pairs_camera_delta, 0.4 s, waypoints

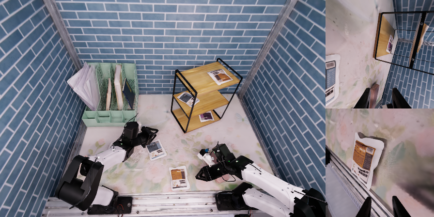R 189 345 816, -65 51 56, 71 13 70, 31. L -41 136 884, 68 -16 72, 34 -80 -49, 29. Camera 898, 2 -64 -77

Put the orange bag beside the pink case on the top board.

R: position x=-14 y=-14 z=-14 rotation rx=-14.7 ry=-2.5 rz=+22.0 grip=-1 | L: position x=+0 y=+0 z=+0 rotation rx=+0.0 ry=+0.1 rz=+0.1 grip=+1
